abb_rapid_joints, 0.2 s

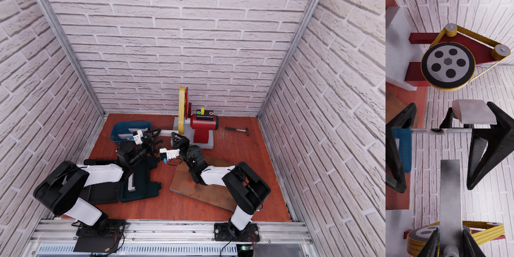R joints 42 96 41 58 7 -89, 371 2 229, 81 58 4, -2 -4 100, 27. L joints -27 89 33 56 11 -89, 377 76 212, 79 -61 -1, 1 0 100, 86. Camera -132 -80 887, 65 -1 -76, 2 -100 3
T_ROB_R: MoveAbsJ [42.1,95.8,41.3,57.8,6.6,-89.2], vmax, fine, tool0;
T_ROB_R: g_MoveTo 26.9;
T_ROB_L: MoveAbsJ [-26.9,88.8,32.6,55.9,10.5,-89.2], vmax, fine, tool0;
T_ROB_L: g_MoveTo 86.4;

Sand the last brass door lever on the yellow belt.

T_ROB_R: MoveAbsJ [41.9,96.4,41.3,55.9,7.3,-89.8], vmax, fine, tool0;
T_ROB_R: g_MoveTo 0.0;
T_ROB_L: MoveAbsJ [-26.9,88.6,32.5,56.9,10.2,-89.2], vmax, fine, tool0;
T_ROB_L: g_MoveTo 86.1;
